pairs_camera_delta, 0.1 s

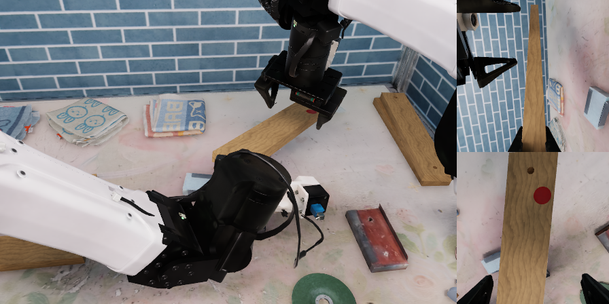R 113 -68 646, 1 55 83, 85 43 -30, 87. L 24 14 568, 14 -48 87, -7 87 49, 18. Camera 561, 3 -75 -66

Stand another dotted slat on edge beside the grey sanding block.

R: position x=+47 y=-22 z=-17 rotation rx=+1.2 ry=-2.6 rz=-2.9 grip=+1 | L: position x=-22 y=+27 z=+7 rotation rx=-13.3 ry=+7.3 rz=+0.8 grip=-18
